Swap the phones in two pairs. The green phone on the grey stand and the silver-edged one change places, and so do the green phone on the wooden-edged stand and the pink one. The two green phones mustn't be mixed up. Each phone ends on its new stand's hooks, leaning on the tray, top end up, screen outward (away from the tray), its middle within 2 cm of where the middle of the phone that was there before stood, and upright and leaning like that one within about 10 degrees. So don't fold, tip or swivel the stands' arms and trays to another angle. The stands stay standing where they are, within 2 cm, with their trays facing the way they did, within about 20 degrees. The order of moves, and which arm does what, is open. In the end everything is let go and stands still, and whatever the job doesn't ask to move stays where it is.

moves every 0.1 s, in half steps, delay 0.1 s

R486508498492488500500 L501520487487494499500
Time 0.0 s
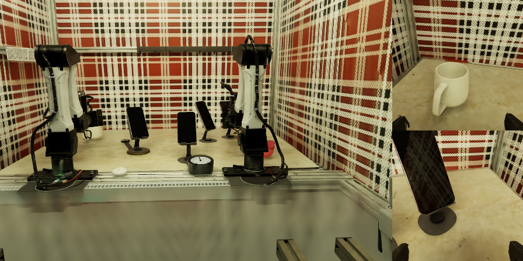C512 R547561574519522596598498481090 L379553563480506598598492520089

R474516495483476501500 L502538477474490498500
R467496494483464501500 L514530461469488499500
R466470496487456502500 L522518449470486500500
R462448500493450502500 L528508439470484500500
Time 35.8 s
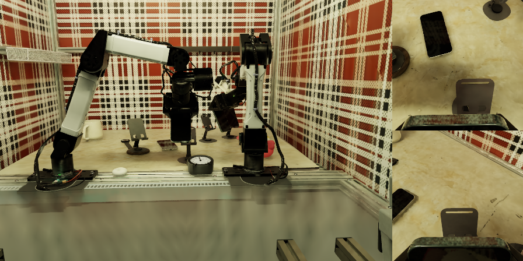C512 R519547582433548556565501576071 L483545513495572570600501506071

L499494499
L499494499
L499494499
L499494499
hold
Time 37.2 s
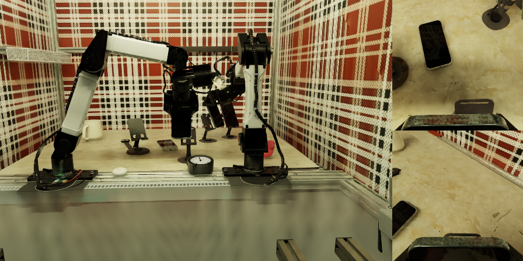C512 R510542588431546556563501578071 L484543524496571570600500506071

R457492559500508500490 L538518583
R460492558503506500490 L536522579504502498490
R465494550504506501490 L533524571506500497490
R487516532501506499490 L531530537
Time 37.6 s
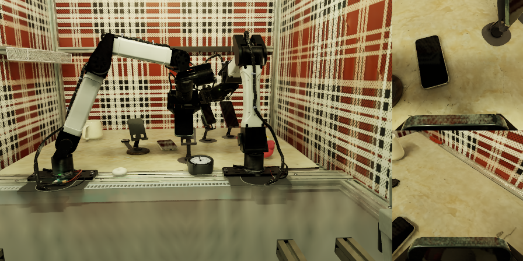C512 R501540595430544556562501578071 L485545536494570571600501508071

R501534517497506497490 L533534511504502498490
R513540509497506497490 L527534497
R519542503499504499490 L520536493506500500490
R521548498 L516538488
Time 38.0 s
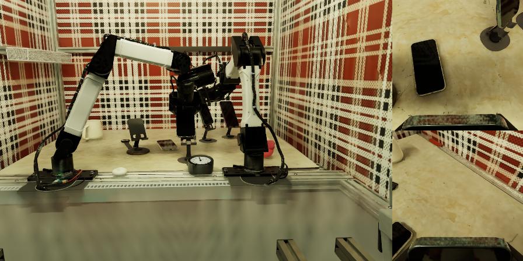C512 R500541596430544556562500578071 L486547536495570572600500507071

R520552493 L518532486507500501490
R518542495 L517520494508500500490
R514530499 L516512501508498500490
R509520502 L512512508506498500490
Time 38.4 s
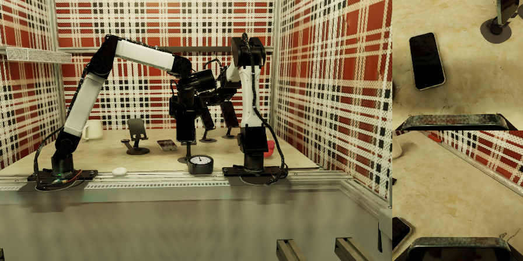C512 R502545595430544556563501578071 L487549534495569572600501506071

R506516505 L510512509
R506516505497504497519 L510514509503500500520
R505514507497504497519 L510516509500500500520
R505514507497504497515 L512516508500500500516
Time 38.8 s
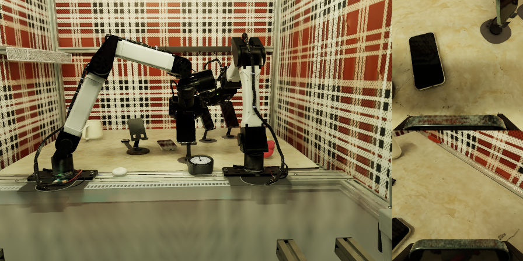C512 R502544595430544557563500578088 L487549534495569572600500506089

R507516507497506497500 L510516507
R517514499496506496500 L510508498
R525512493494506497500 L511502491
R533508484494506497500 L511492483
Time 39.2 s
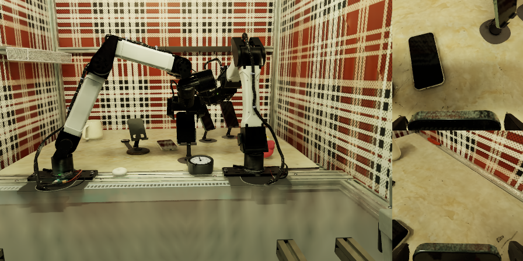C512 R502543596430543557563500578089 L486549533495570572600501506089

R536502476494504497500 L512484478
R549494461493504496500 L517470464
R560492449491504495500 L514464456
R572502460487512494500 L502456472494498500500
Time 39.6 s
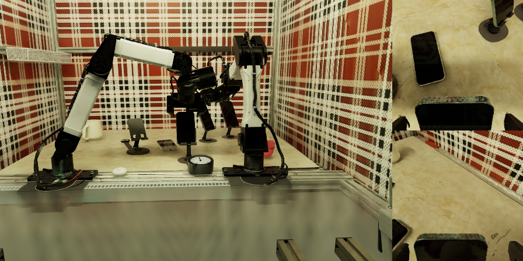C512 R509538593431541560565498576089 L488543528497570572600499505089

R580512475483520492500 L487458494489496501500
R586528498477530490500 L472466528479494500500
R590536512473536488500 L461476554471492496500
R581530518475536488500 L466486555471494496500
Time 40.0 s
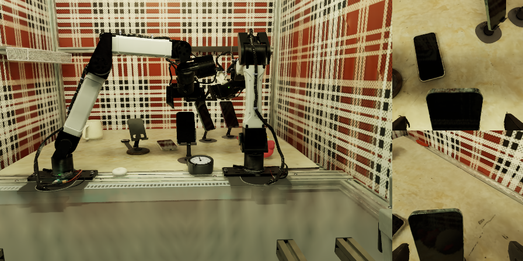C512 R518537593438545564572500569089 L485537531496574567600497509089

R583520519477538490500 L470506554471496496500
R587526517474540493500 L477524549470500494500
R594530516471542493500 L477538555469500493500
R574534511474532493500 L489532542476502494500
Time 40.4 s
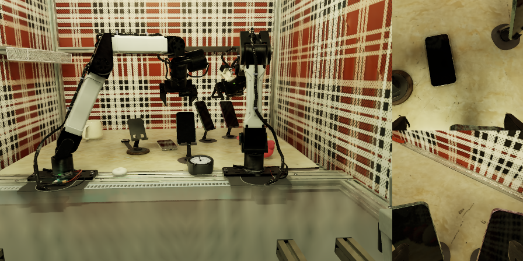C512 R529534597450550571582500557089 L477538541493582556599498516089

R564536510476530494500 L495542541477502493500
R558538510477528495500 L499554540476502491500
R566534514479530497500 L495570550471502493500
R557532512481524497500 L495566544477500495500
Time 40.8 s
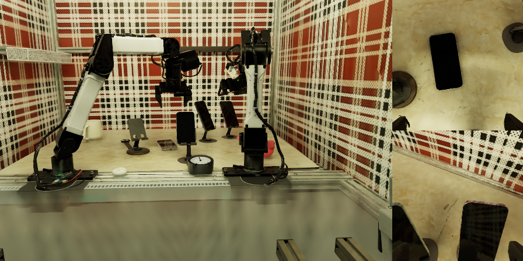C512 R536532599459553574588501548089 L472540548495588548598496519089

R542540517484520496500 L495576547474500498500
R526550521484516496500 L498582547474500498500
R520556529486514498500 L493588556471498496500
R521550525487514496500 L495572553477498495500
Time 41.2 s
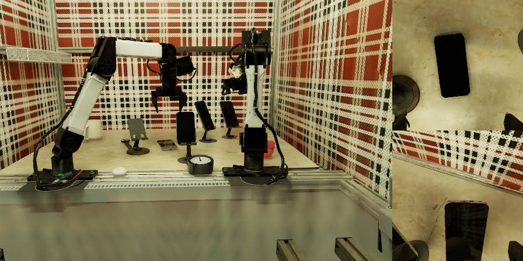C512 R540534603464555575591502542089 L467549555492592537597499523089

R510550528490510496500 L497564557481498491500
R502552534491508498500 L504564558484498491500
R492558541491506498500 L502572566483496489500
R496558534491506498500 L501570561485496492500
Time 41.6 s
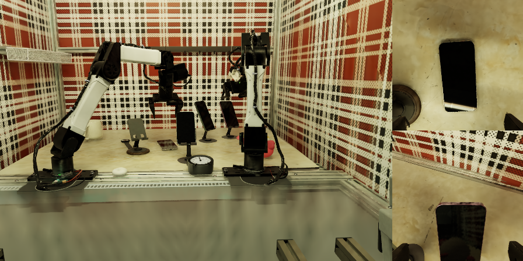C512 R539538607464556575591503541089 L463555564493595530596498527089

R499554531491506498500 L503580557488498492500
R501548528493508496500 L509582549491500492500
R503540527493508496500 L516576545494502492500
R505538518493506496500 L511584535493502493500
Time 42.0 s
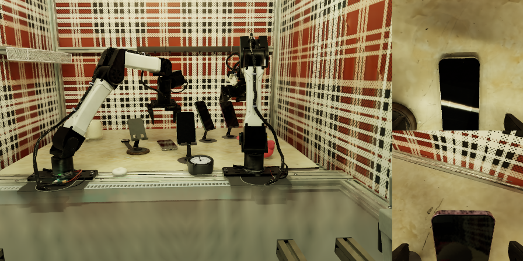C512 R537543611464557574591504541089 L461563571494596526595497530089

R510532509493506496500 L510580525494502495500
R512530505493506496500 L509578517494502497500
R513528504493506496500 L509576514494502497500
R513528504493508496500 L509570514494502497500
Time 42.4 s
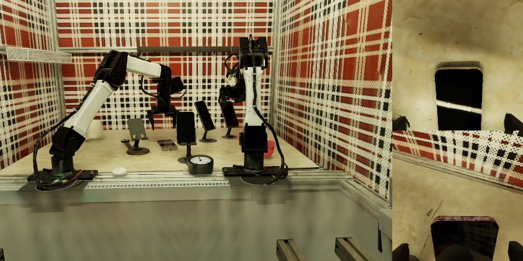C512 R536543612464557574591504542089 L461569573495597525595497530089

R513530504493508496500 L506568511493502499500
R511528502493506496500 L505564510493502499500
R507522501494504497500 L505564507492502500500
R504512498 L503564506492502500500
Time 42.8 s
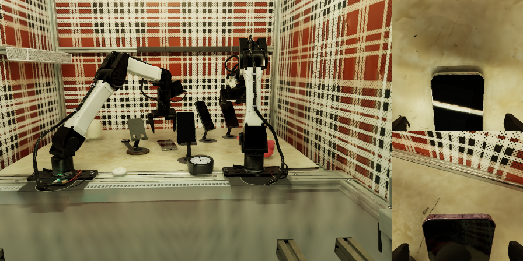C512 R538546613467559573592503539089 L460573573495597525595497530089

R503504497 L503564506493502502500
L502562504493502502500
R498502496 L504556504493500502500
L503550506494500500500
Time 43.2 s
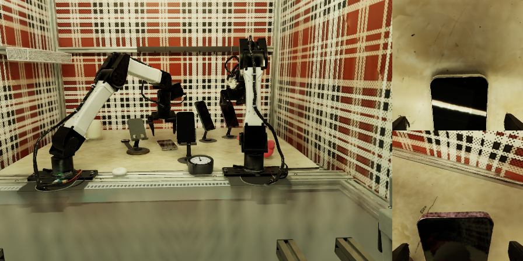C512 R538546613467560573592503538089 L460575573495597524595497530089

L503546506494500500500
L503544506494500500500
L503542506494500500500
L503542506494500500500
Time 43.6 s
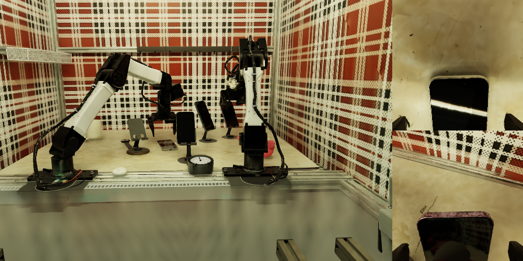C512 R538547613467560573592503538089 L460576574495597524595498530089

L503536503494500500500
L504522501
L504506501
L504498501
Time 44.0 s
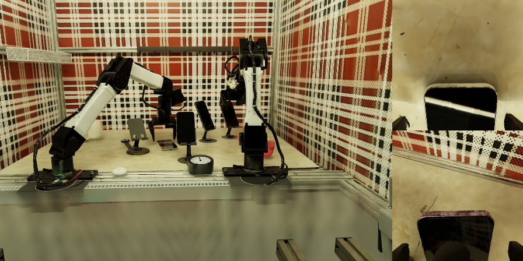C512 R538547612467560573592503538089 L460581574494598521595499530089

L501496501
hold
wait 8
R496502510 L503506506
R491506519503498500500 L505514510503502497500
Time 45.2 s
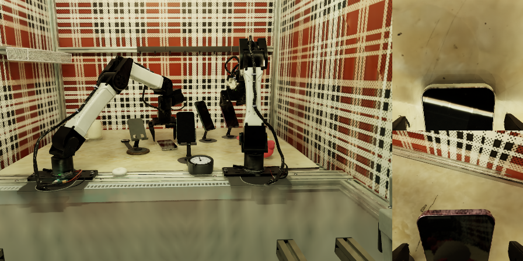C512 R538547612467560573592503538089 L461581574495598522595498530089

R487512526 L502526510
R487518535 L500538508
R489522542 L496546502496500502500
R491516543 L494550497
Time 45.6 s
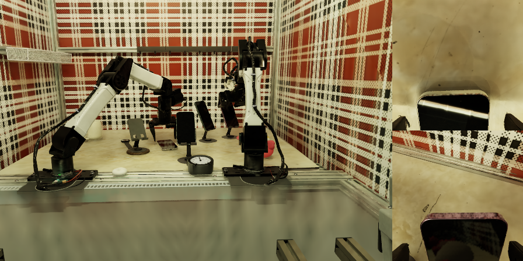C512 R535551614466562571592505540089 L461582576497597523595496530089

R497504536506502500500 L496542496
R501496531507502498500 L497532494
R505490527507504498467 L498522496497500500467
R505490524507504498467 L497522494497500500467
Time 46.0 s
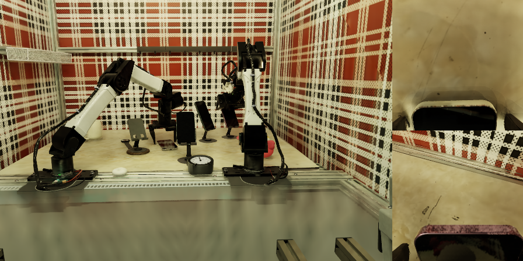C512 R534552616466561571591504540074 L461585577496597523595497530075

R505494521506502500482 L495522493496500502482
R505496521506502500485 L495520493497500503486
R504484520506502500485 L495510493497500503486
R502472515504502498485 L495498493497500503486
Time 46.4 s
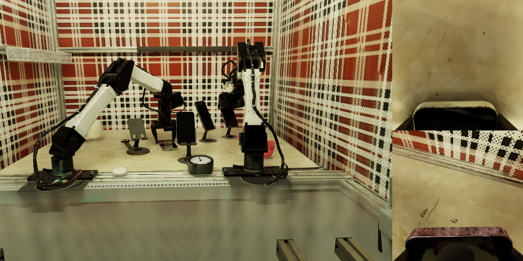C512 R535552617466561572592504540072 L461585577497597523595496530071

R502452510 L495474493
R500432506 L495450493
R501426490 L494420492499502501490
R502432474 L494396492501504501490
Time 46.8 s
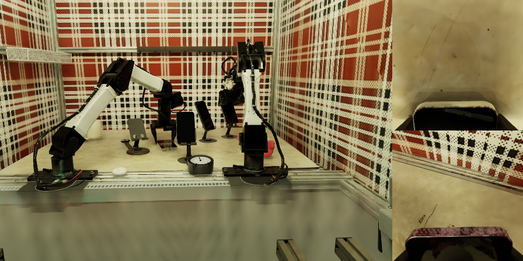C512 R535546619467561572592503539072 L460582576495598520596499529071

R503452470 L495410493
R491442459 L491398486504506498490
R479428451506500500490 L485384478507510498490
R471422443 L485362475510512495490
